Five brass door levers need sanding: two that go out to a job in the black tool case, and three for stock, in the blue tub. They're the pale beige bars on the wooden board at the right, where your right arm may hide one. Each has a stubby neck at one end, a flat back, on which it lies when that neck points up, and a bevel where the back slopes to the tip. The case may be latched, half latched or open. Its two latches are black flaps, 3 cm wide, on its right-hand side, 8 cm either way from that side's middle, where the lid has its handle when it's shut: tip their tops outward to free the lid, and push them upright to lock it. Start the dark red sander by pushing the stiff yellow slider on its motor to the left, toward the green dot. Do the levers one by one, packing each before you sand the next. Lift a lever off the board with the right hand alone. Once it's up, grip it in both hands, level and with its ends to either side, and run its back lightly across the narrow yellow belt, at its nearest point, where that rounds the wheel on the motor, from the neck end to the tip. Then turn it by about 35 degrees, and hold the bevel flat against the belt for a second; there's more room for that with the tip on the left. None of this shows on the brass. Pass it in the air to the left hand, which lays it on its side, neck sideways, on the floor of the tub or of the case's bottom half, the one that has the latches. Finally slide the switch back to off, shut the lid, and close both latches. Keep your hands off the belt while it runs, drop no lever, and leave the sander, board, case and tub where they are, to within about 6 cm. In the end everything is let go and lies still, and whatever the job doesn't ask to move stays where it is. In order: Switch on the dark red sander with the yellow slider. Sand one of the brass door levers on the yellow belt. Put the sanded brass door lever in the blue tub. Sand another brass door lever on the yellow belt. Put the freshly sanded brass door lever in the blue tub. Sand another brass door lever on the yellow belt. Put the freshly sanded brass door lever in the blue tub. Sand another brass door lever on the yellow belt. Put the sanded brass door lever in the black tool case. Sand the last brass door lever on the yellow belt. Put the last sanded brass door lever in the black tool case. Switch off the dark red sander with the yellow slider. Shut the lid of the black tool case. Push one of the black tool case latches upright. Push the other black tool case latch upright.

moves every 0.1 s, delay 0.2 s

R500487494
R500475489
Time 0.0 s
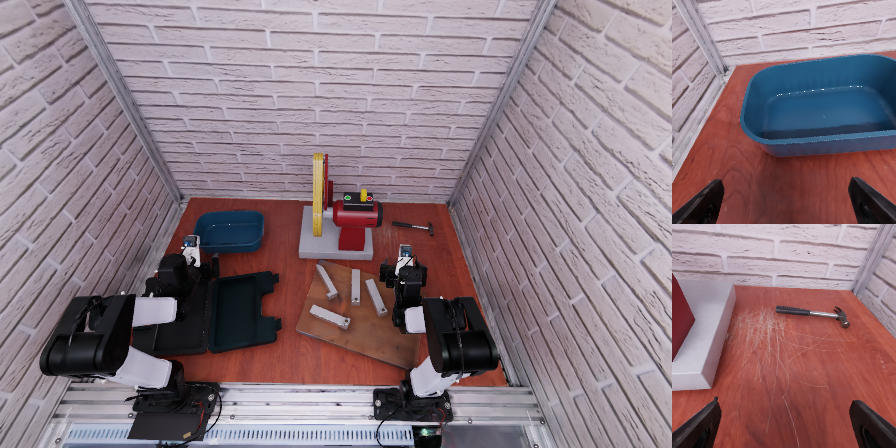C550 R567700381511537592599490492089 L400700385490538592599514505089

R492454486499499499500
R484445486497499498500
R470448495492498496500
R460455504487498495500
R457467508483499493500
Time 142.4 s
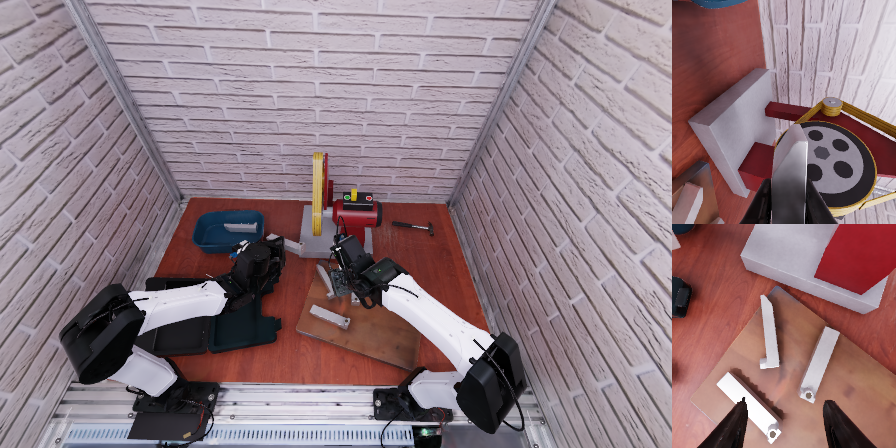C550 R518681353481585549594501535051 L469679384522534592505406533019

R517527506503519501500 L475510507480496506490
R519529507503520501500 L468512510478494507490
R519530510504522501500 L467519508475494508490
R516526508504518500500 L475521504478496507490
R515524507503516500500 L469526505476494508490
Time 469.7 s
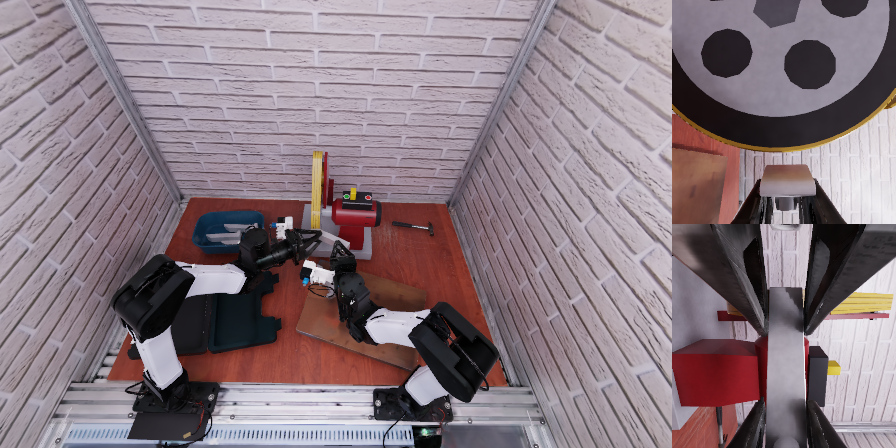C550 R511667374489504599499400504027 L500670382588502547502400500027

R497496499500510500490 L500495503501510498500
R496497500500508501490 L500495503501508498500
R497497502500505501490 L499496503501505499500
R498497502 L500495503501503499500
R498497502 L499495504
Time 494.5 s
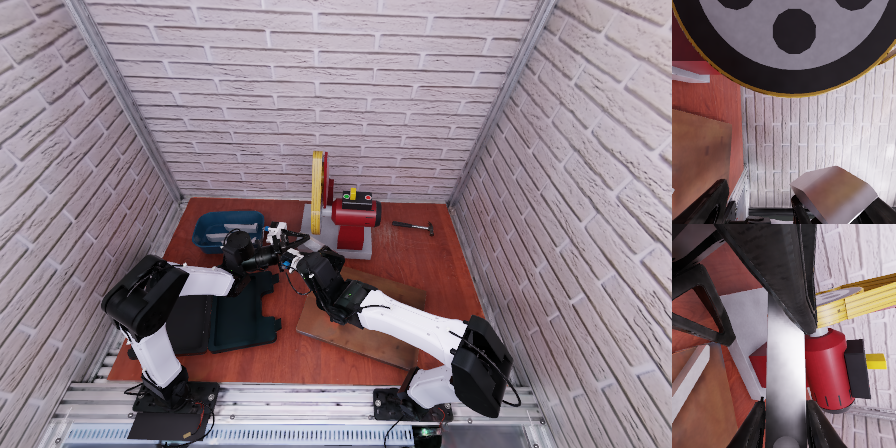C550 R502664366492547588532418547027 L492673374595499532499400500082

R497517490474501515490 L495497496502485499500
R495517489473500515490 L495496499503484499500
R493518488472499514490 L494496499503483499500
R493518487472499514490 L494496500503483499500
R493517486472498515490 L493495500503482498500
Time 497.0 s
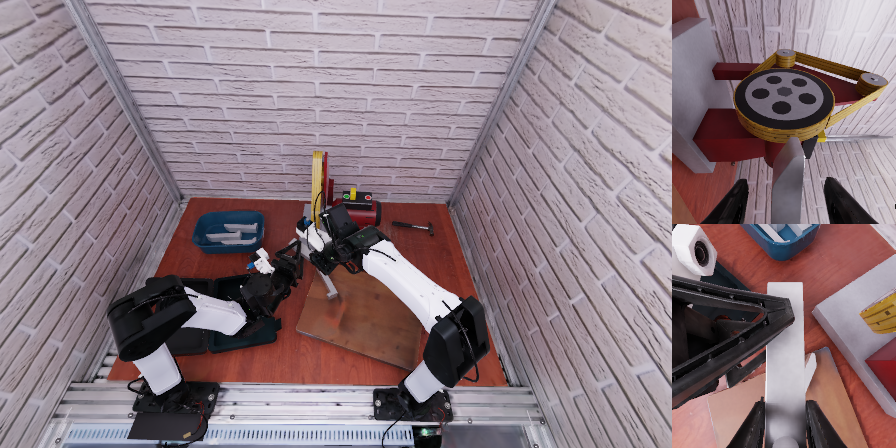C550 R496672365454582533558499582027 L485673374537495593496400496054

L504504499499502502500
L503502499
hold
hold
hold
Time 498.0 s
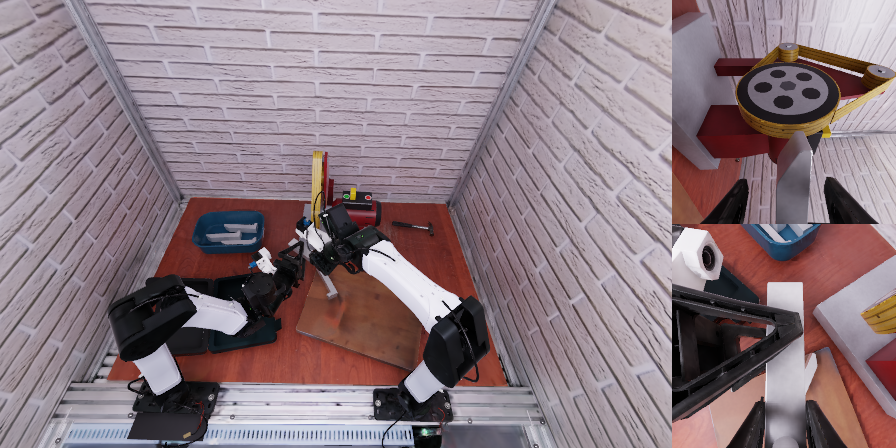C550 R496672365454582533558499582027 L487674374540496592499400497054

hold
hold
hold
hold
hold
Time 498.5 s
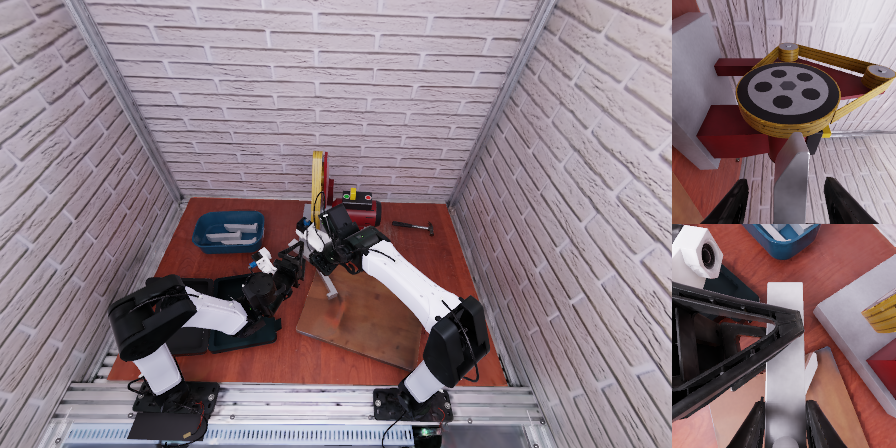C550 R496672365454583533558499582027 L487674374540497592499400497054

hold
hold
hold
hold
hold
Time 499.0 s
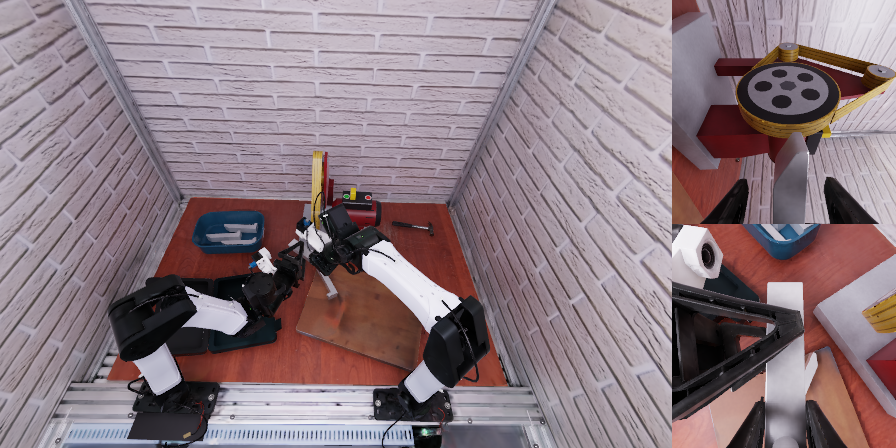C550 R496672365454583533558499582027 L487674374540497592499400497054

hold
hold
hold
hold
hold
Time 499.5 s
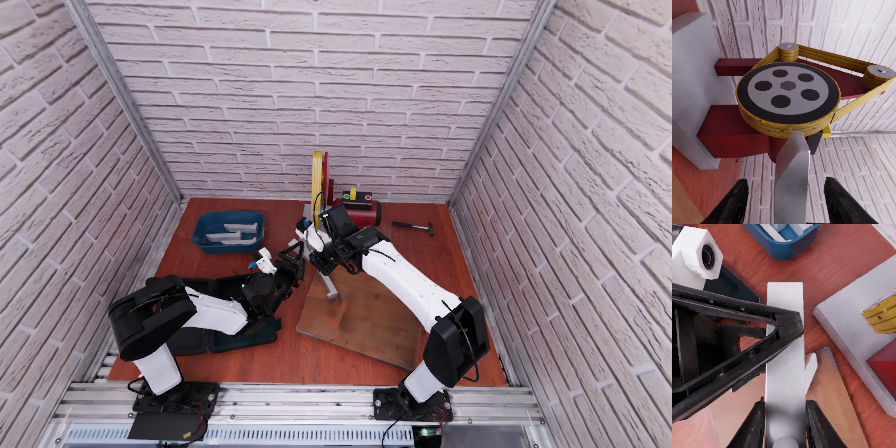C550 R496672365454583533558499582027 L487674374540497592499400497054

hold
hold
hold
hold
hold
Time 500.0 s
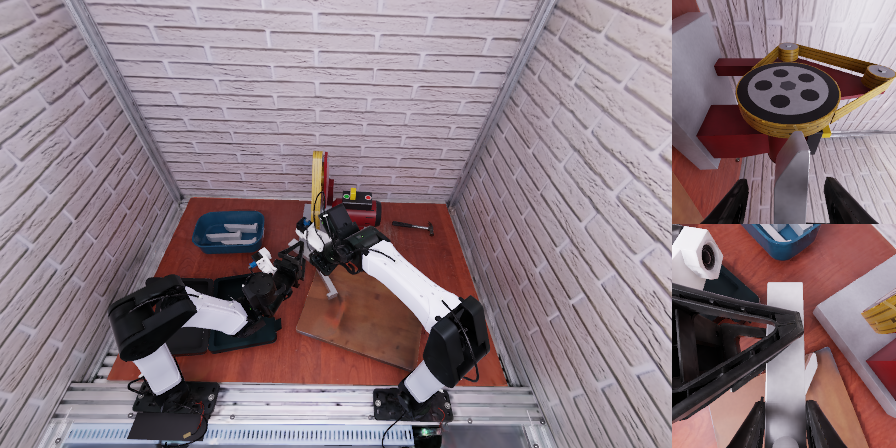C550 R496672365454583533558499582027 L487674374540497592499400497054

hold
hold
hold
hold
hold
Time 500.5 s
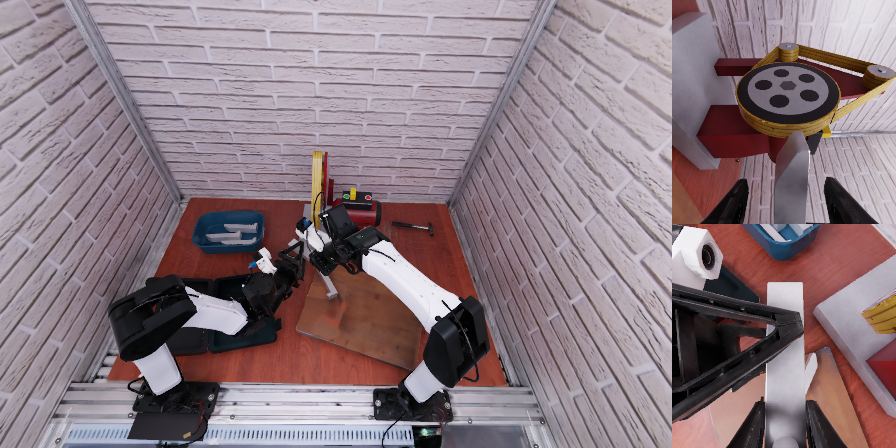C550 R496672365454583533558499582027 L487674374540497592499400497054

hold
hold
hold
hold
hold
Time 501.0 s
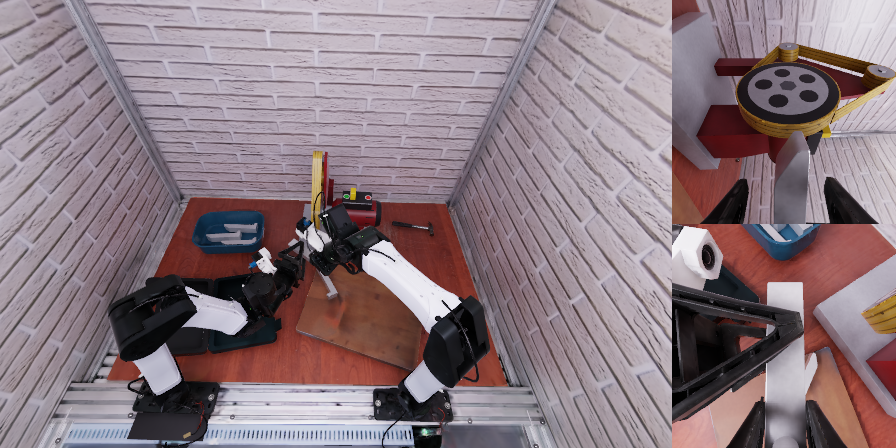C550 R496672365454583533558499582027 L487674374540497592499400497054

hold
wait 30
L499500499
L498500498
L498500498500500500460
L498500498500500500460
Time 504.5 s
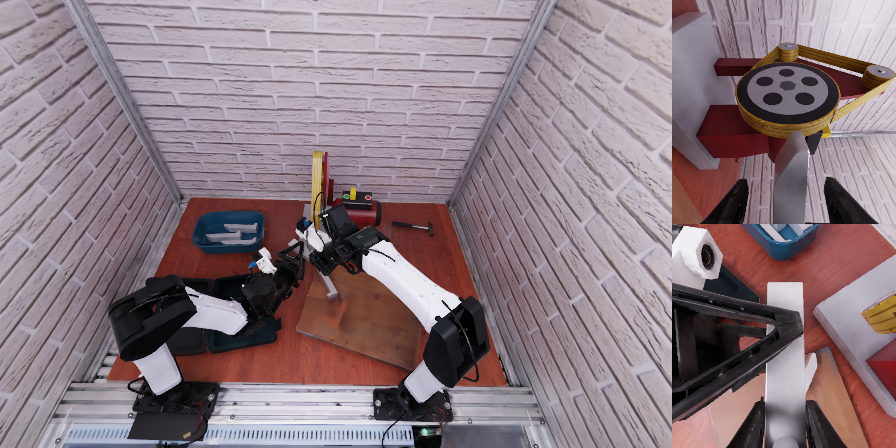C550 R496672365454583533558499582027 L487674374540496592499400497054

L498500498500500500466
L498501498500500500482
L498501498500500500482
L498501498500501500482
L498501498
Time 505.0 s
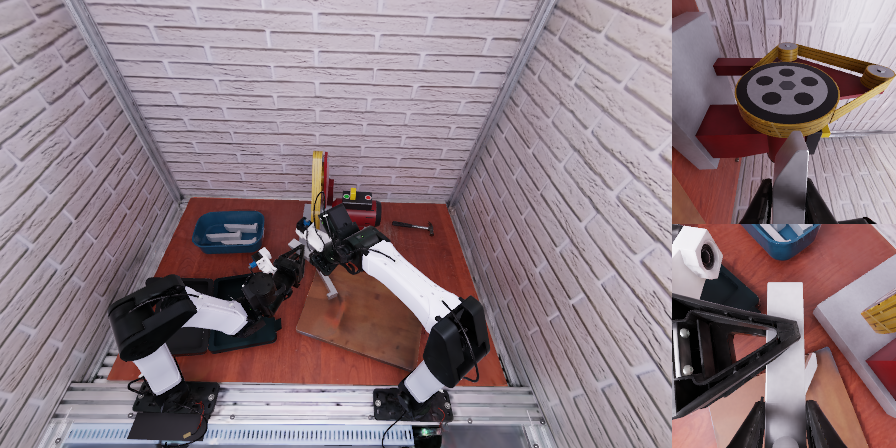C550 R496672365454583533558499582027 L487674374540496592499400497020

L498501498
hold
R501499502
R501499502500500500526
R501499501500500500526
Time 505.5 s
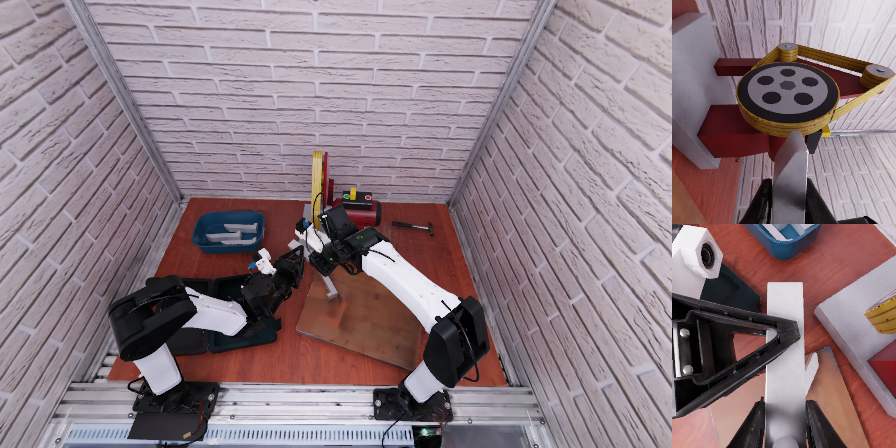C550 R496673364454583533557499582027 L486674373540496592499400496020

R500499501500500500522
R501503499 L502491501502500498490
R502506499498500498500 L502486502503500496490
R502506498498500498500 L502486502503500496490
R502506498498500498500 L502486502503500496490
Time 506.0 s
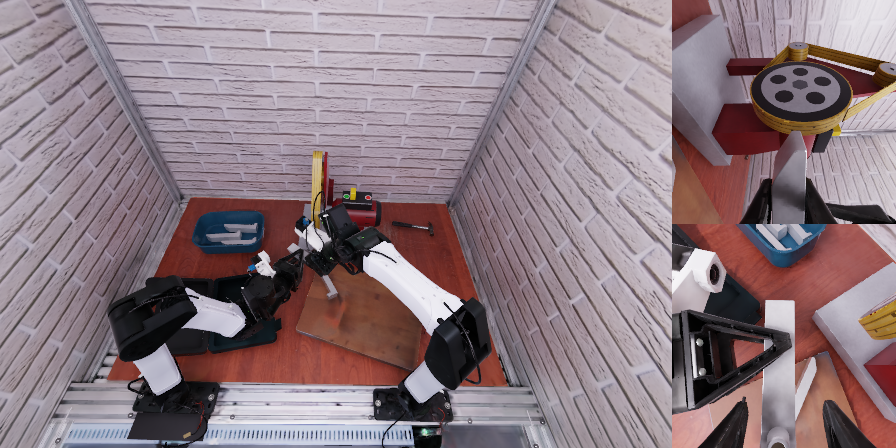C550 R495671365453581535557498582051 L486677373540500592502400499019

R501506499498500498500 L502487502503500496490
R507496494498500497500 L502487502503500497490
R513487490498501497500 L501490501502499497490
R516493488496508497500 L500494500
R519502487495515496500 L499497500
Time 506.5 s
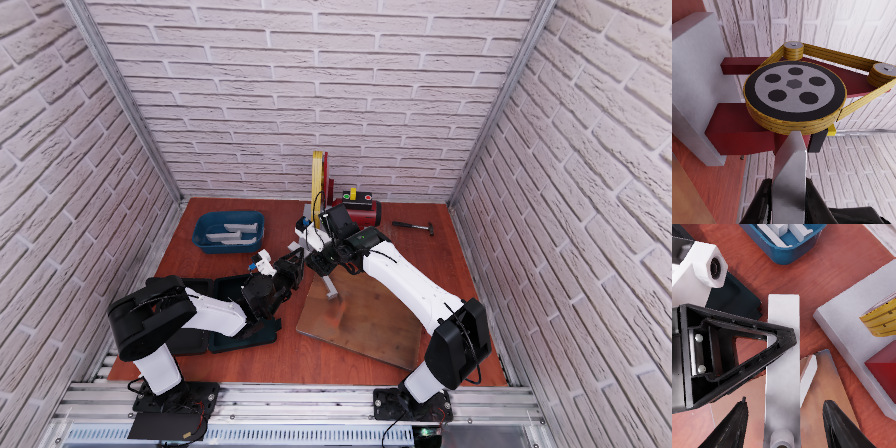C550 R496670364454582534557498582051 L486675373540498591500400498019

R518520491494521496500 L493501499498501503490
R517536495492524496500 L489504497496502507490
R514549499492523496500 L485510493493504512490
R511549505494522497500 L481522491490505517490
R509546510496520498500 L482534490487506520490
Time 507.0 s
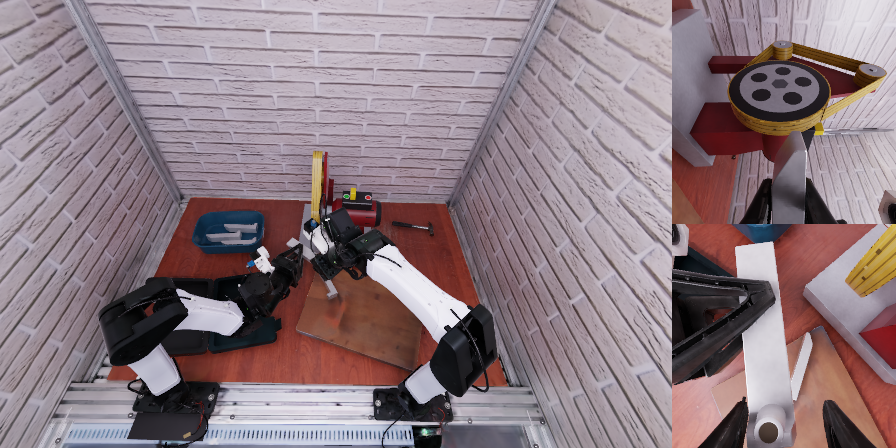C550 R502674361463586535570501572051 L485670373541495591498400496019

R517552515496520495500 L480532488486507521490
R526558521496522492500 L477529486486508521490
R533553522498522488500 L481523485489508517490
R545553525499524484500 L481521483488510517490
R555547527500525480500 L490516484491509512490
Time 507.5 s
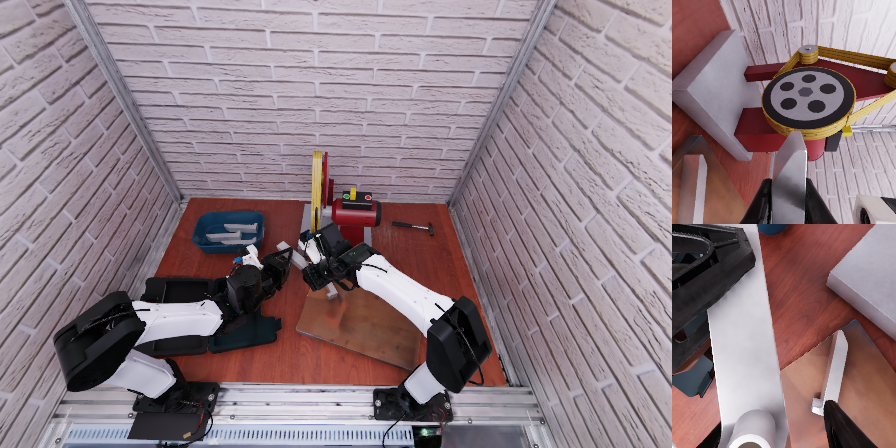C550 R493684358454584530572515568052 L477676371543516589519402509019

R561543528501525477500 L495513485494508508490
R567540531502526475500 L500511487496507505490
R569540531503527474500 L502510488497507504490
R570540531502527474500 L502510488497507504490
R570540531502527474500 L502509489497507504490
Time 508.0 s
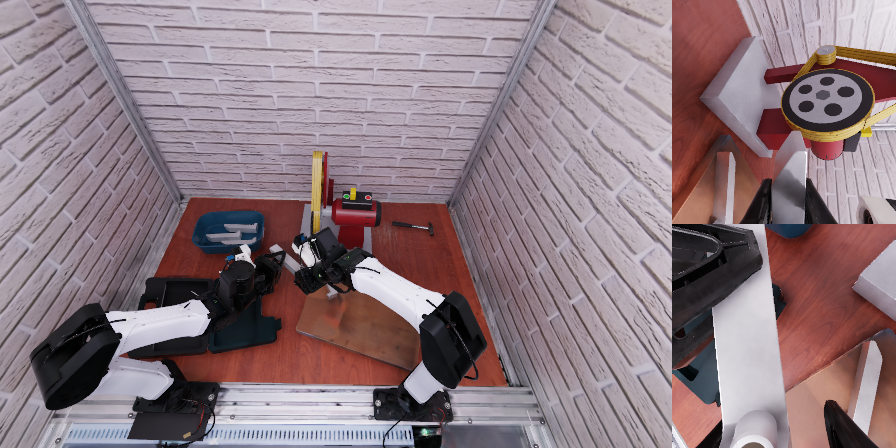C550 R488687356448581526569522569053 L472678370543525586528405514019

R569539532503527474500 L502509489497506504490
R569539532503527474500 L502509489497506504490
R569539532503527474500 L501509489497506504490
R569539532503527474500 L501508490498506504490
R569538532503527474500 L501508489498506504490
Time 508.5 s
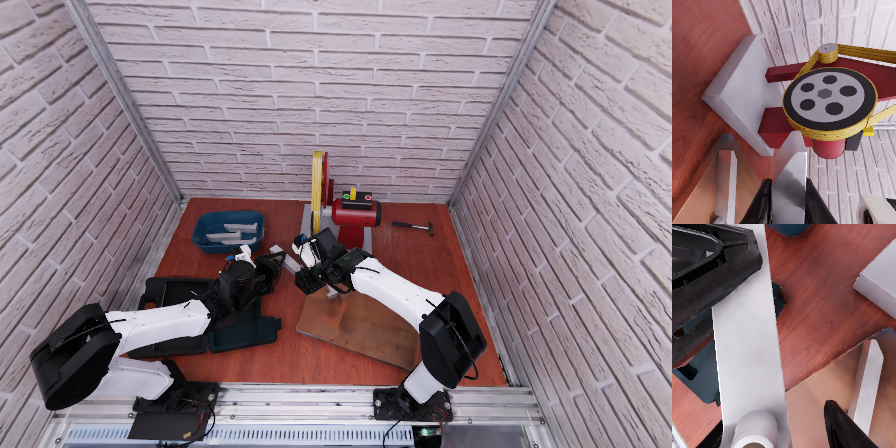C550 R488687356448582526569522569053 L473678370544526586528405515019

R569538532503527474500 L502508489498506503490
R569538532503527474500 L502508490498506503490
R500500500500500500500 L500500500500500500490
hold
R503501502
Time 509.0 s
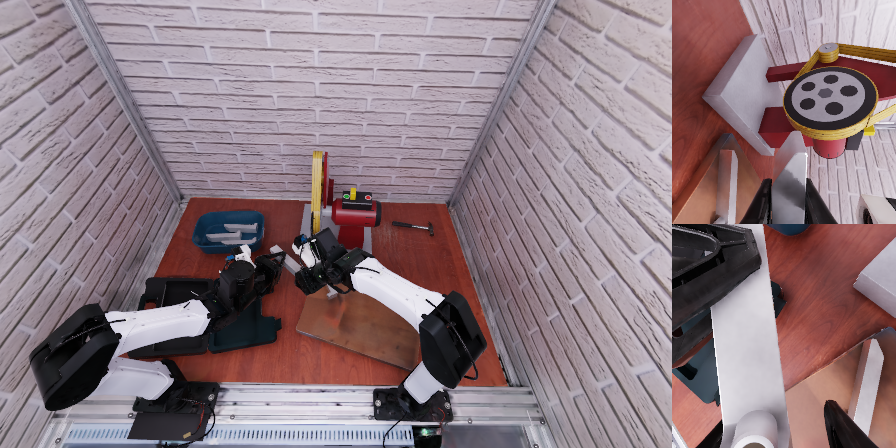C550 R488688356448582525569522569053 L473678370544526586528405515019

R504502503
R504502503
R503502503
R503502503
R503502503
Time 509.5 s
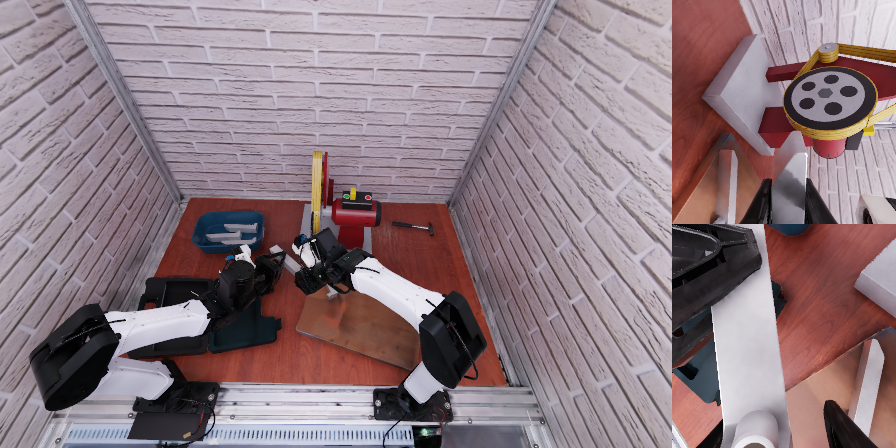C550 R488687356448582525569523569053 L473678370544526586528405515019

R503502503
R503502503
R503502502
R503502502
R503501502
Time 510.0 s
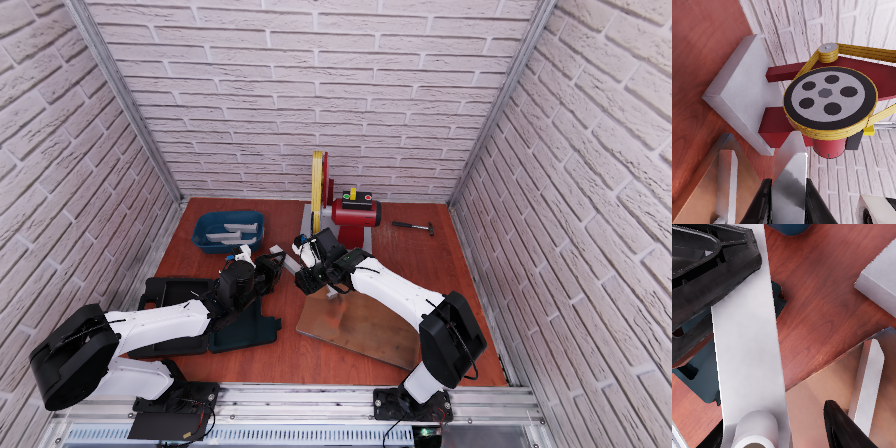C550 R488687356448582525569523569053 L473678370544526586528405515019

R503502502
R503502502
R503502502
R503502502
R503501502
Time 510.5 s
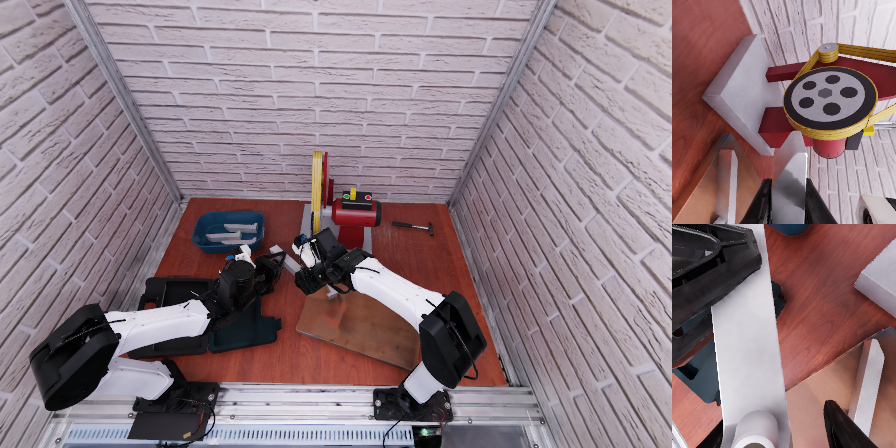C550 R488687356448582525569523569053 L473678370544526586528405515019

R503501502
R502501502
R502501502
R502501502
R502501502
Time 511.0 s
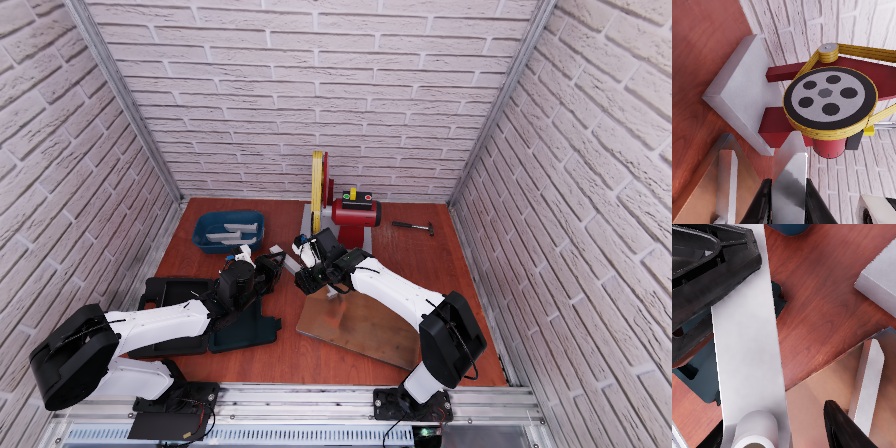C550 R488687356448582525569523569053 L473678370544526586528405515019

R503501502
R503501502
R502501502
R502501502
R503501502
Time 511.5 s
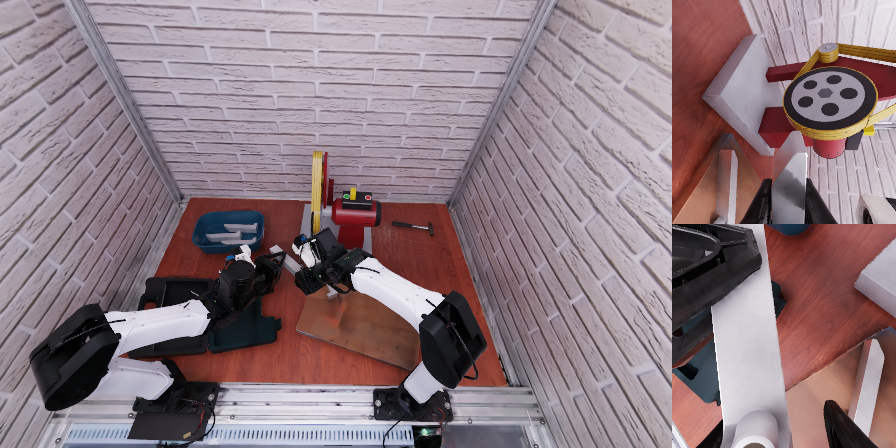C550 R488687356448582525569523569053 L473678370544526586528405515019

R502501502
R502501502
R502501502
R503501502
R503501502
R502502502
R502501502
R503501502
R503501502
R502501502
R502501502
R502501502
R503501502
R502501502
R502502502
R503501502
R503501502
R503501502
R503501502
R502501502
R503501502
R503501502
R503501502
R502501502
R502501502
R502501502
R503501502
R502501502
R503502502
R503501502
R502501502
R502501502
R503501502
R502501502
R502501502
R502501502
R503501502
R503501502
R502501502
R503501502
R502501502
R502502502
R502501502
R503501502
R503502502
R502501502
R503501502
R503501502
R503502502
R503502502
R503501502
R502501502
R502501502
R502501502
R502501502
R502501502
R503501502
R503501502
R502501502
R503501502
R503501502
R502501502
R502501502
R502501502
R503501502
R503501502
R502501502
R502501502
R503501502
R502501502
R502502502
R503501502
R503501502
R502501502
R502501502
R502501502
R503501502
R502501502
R502501502
R502501502
R502502502
R503501502
R503501502
R503502502
R502502502
R502501502
R503502502
R503501502
R502501502
R502501502
R503502502
R502501502
R502502502
R503502502
R503501502
R502501502
R502502502
R503501502
R503501502
R502501502
R502501502
R502501502
R503501502
R503501502
R502501502
R502501502
R502501502
R503501502
R502501502
R502502502
R503502502
R503501502
R502501502
R502502502
R503502502
R502501502
R502501502
R502501502
R503501502
R503501502
R500501499500501499521
R497500496500501499521
R494499495500500500512
R490499491
R493498488
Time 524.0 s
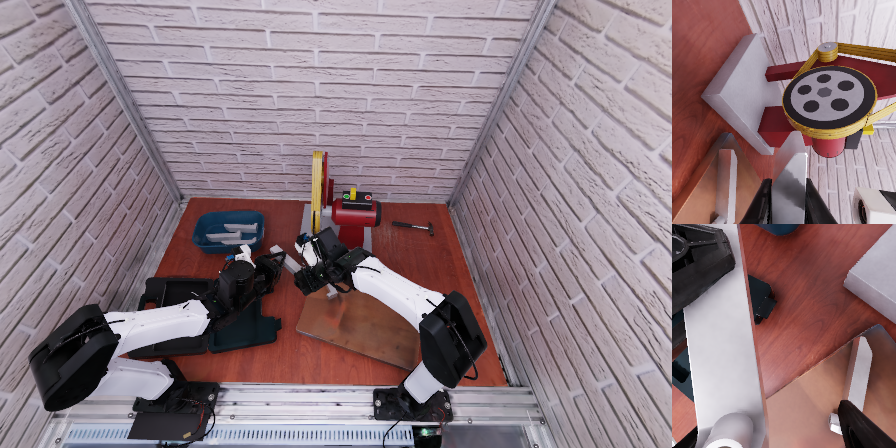C550 R490688358451582528571520567073 L473678369544526586528405514019

R497498485
R501498481499498502500 L495503498498501504490
R505498477499497502500 L489505496495502507490
R509499476 L480509492492504514490
R514501477498499500500 L470515492489504520490
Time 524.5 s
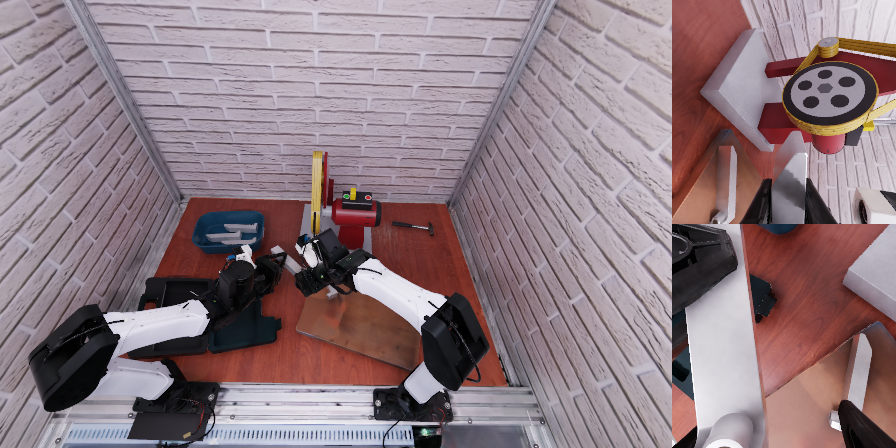C550 R491688356450582528571521567073 L474678368547527584528405514019

R523505483498502496478 L462524492486504526490
R534511488497505491478 L455534491484503531490
R547519498496510485487 L448545489481502537490
R557525506495514481500 L442555486479502541490
R554524506496514481500 L447556489481499538490
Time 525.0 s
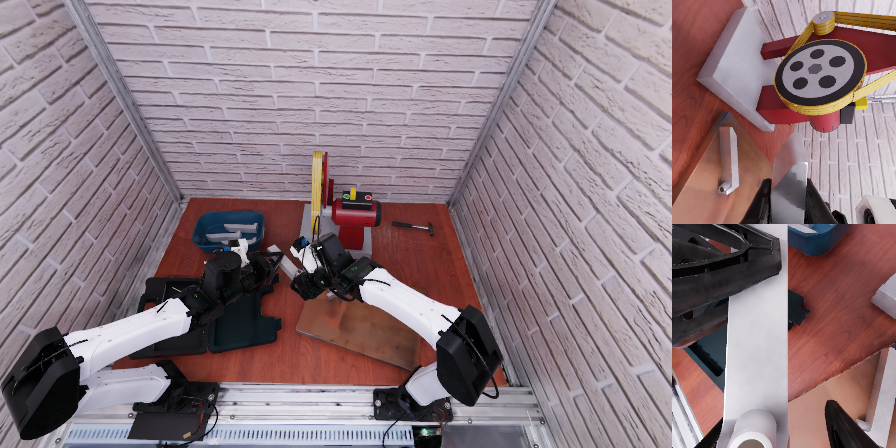C550 R486682351438574526563527573054 L472672364557534575536408514019

R555525507496515480500 L449558491484496534490
R554525505496515480500 L450561492486494532490
R553524505496515480500 L451561493486493531490
R553524506496515481500 L451561494486492531490
R553523506496515481500 L450561494487491531490
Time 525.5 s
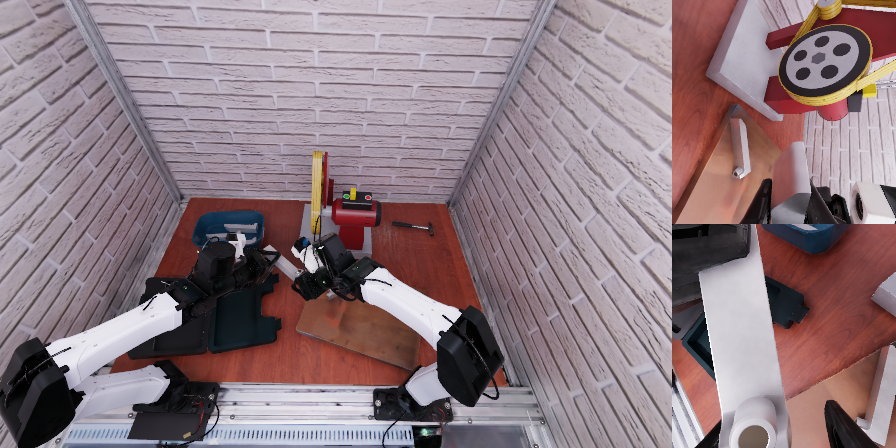C550 R486682351438574525562527573054 L470670362560540569544411514019

R552523507497515481500 L450560495487491531490
R552522507497515481500 L450560495487491531490
R552522507497515481500 L450561495487490531490
R552522507497515481500 L450561495487490531490
R552522507497515481500 L450561496487490531490
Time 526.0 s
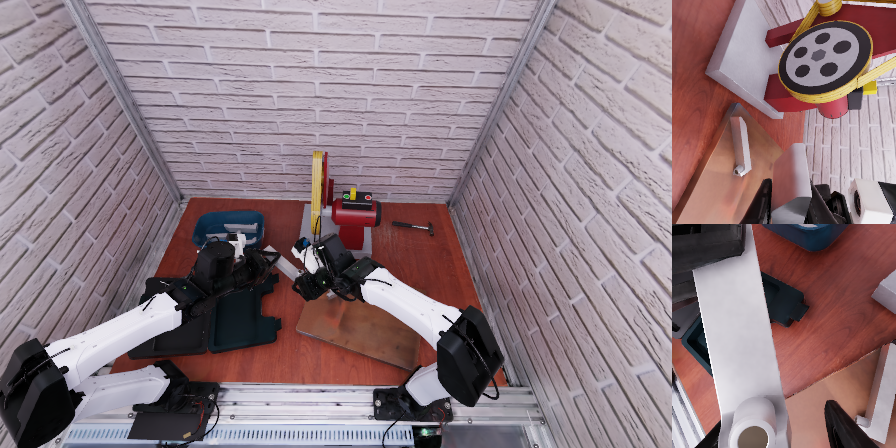C550 R487682350438575525562527573054 L470670362561541568544411514019

R551522507497515481500 L450561496487490531490
R551522507497515481500 L450561496487490531490
R500500500500500500500 L500500500500500500490
hold
R501501501 L499503501
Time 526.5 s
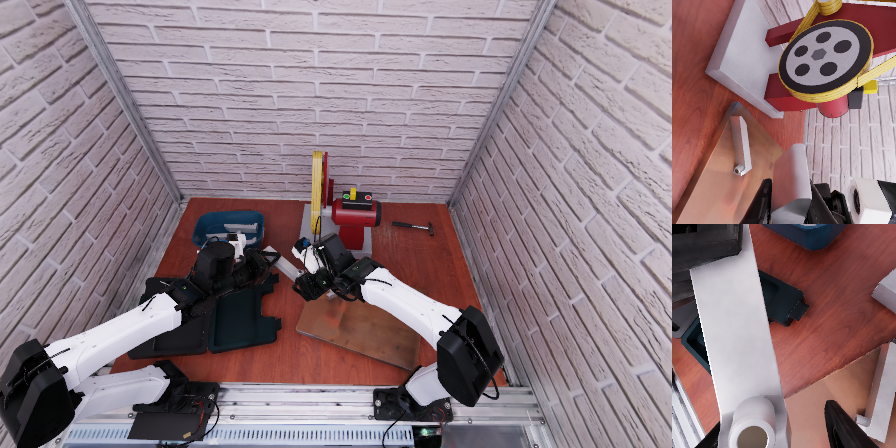C550 R487682350439575525563527573054 L470670362561541568544411514019

R502502500 L498504501
R502502500 L497504501
R502502500 L497504501
R502502500 L498504501
R502502500 L498504501
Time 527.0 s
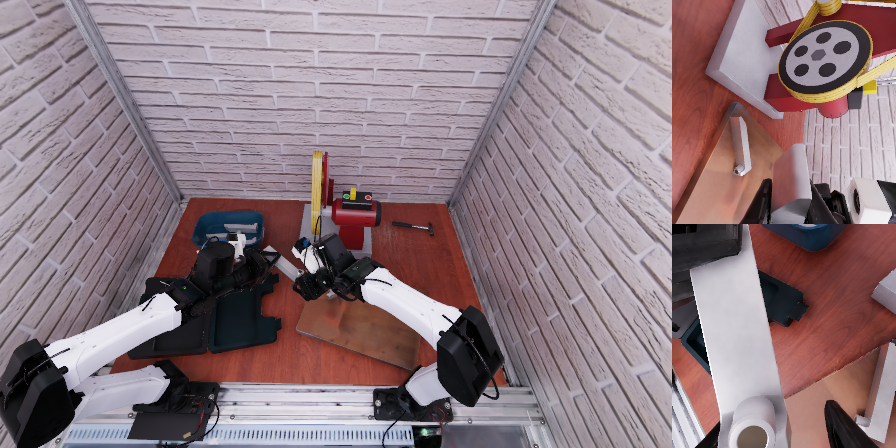C550 R487682350438575525563527573054 L470670362561541568544411513019

R502502500 L498504501
R502502500 L498504501
R502502500 L498504501
R502502500 L498504501
R502502500 L498503500
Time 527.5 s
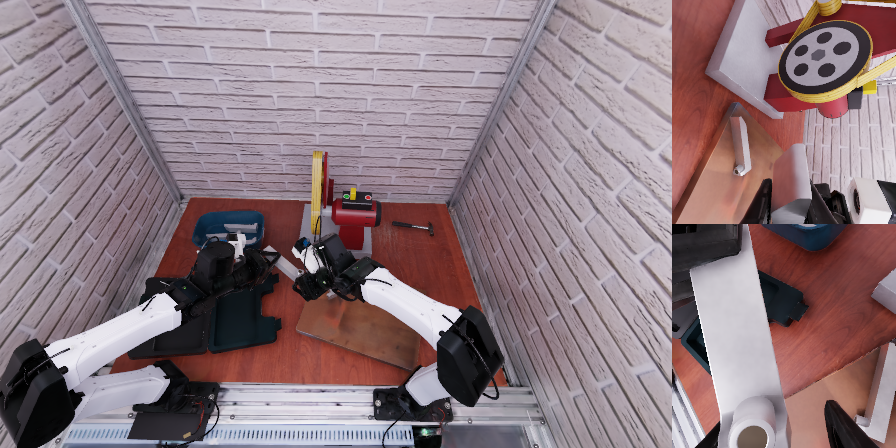C550 R487682350438575525563527573054 L470670362561540568544411513019

R502502500 L498503500
R502502500 L498504500
R502502500 L498504501
R502502500 L498504501
R502502500 L498504500
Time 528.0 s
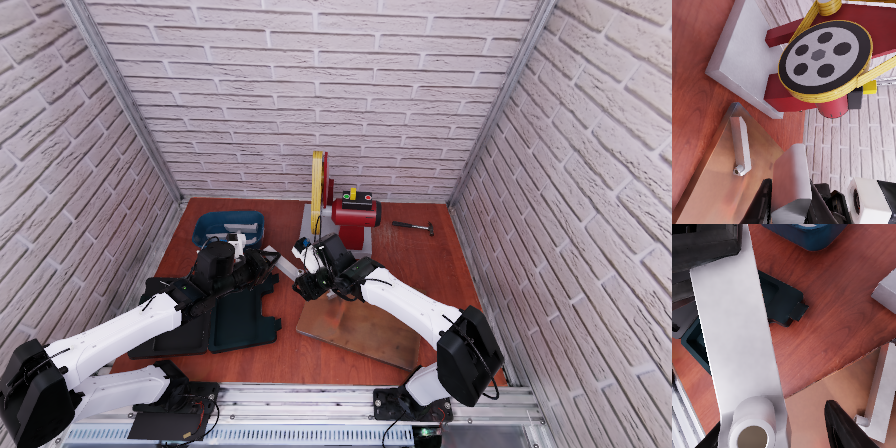C550 R487682350438575525563527573054 L470670362561540568544411513019

R502502500 L498504500
R502502500 L498504501
R502502500 L498503501
R502502500 L498503501
R502502500 L498504500
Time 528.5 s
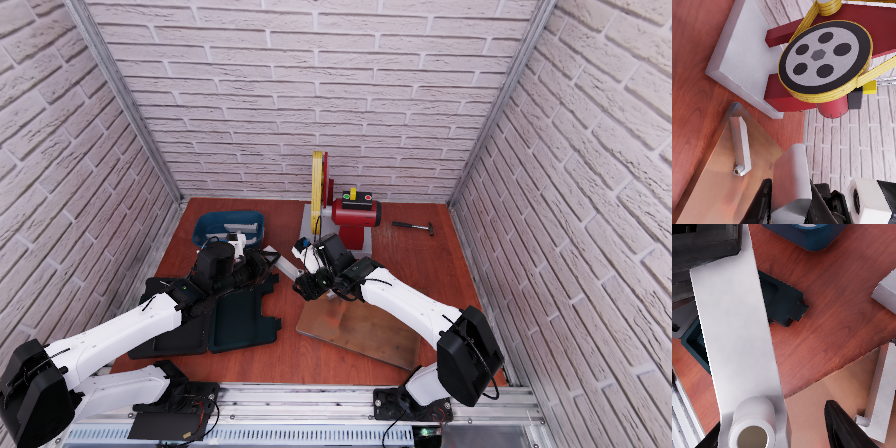C550 R487682351438575525563527573054 L470670362561540568544411513019

R502502500 L498504500
R502502500 L498504501
R502502500 L498504501
R502502500 L498504500
R502502500 L498504500
